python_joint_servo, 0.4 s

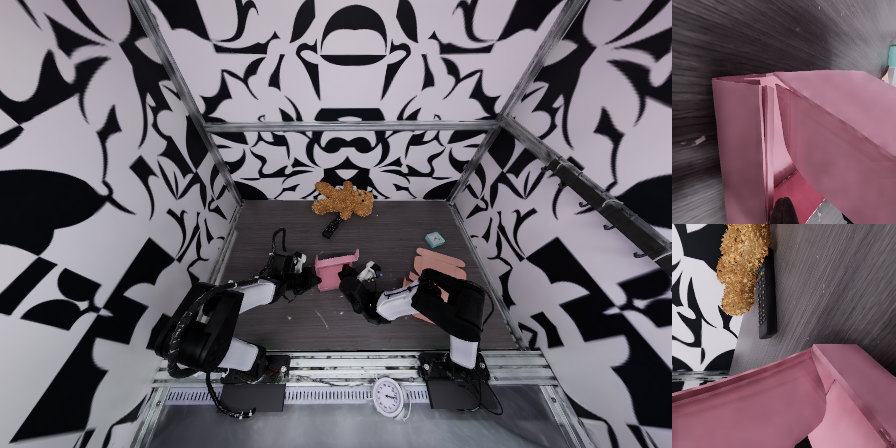R joints 60 114 45 40 43 96, 322 19 67, 90 21 -37, -29 -34 -89, 0. L joints -16 88 28 9 37 -43, 276 124 49, 30 -71 -64, 12 -64 76, 0. Camera -48 65 802, 62 -1 -78, -1 -100 0
right.servo_j([1.046, 1.996, 0.778, 0.703, 0.742, 1.669])
right.gripper.move(0.000)
left.servo_j([-0.272, 1.533, 0.495, 0.149, 0.645, -0.756])
left.gripper.move(0.000)

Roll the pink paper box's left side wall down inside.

right.servo_j([1.050, 1.995, 0.798, 0.702, 0.735, 1.656])
left.servo_j([-0.286, 1.556, 0.491, 0.186, 0.605, -0.766])
